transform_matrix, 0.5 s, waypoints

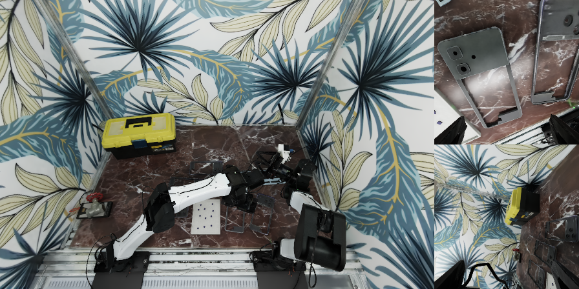R 337 -237 223, 59 80 -1, 16 -13 -98, 93. L 187 -163 78, -4 -17 -99, -37 -91 17, 93. Camera -110 -61 878, 62 -1 -78, -1 -100 0
right matrix: 0.789 0.156 0.595 0.337 -0.581 -0.128 0.804 -0.237 0.202 -0.979 -0.010 0.223; gripper: 0.093
left matrix: 0.928 -0.370 -0.035 0.187 -0.370 -0.914 -0.168 -0.163 0.030 0.169 -0.985 0.078; gripper: 0.093

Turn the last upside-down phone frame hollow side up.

right matrix: 0.799 -0.018 0.601 0.340 -0.601 -0.001 0.799 -0.245 -0.014 -1.000 -0.011 0.227
left matrix: 0.987 -0.160 -0.002 0.187 -0.160 -0.987 0.000 -0.149 -0.002 0.001 -1.000 0.032
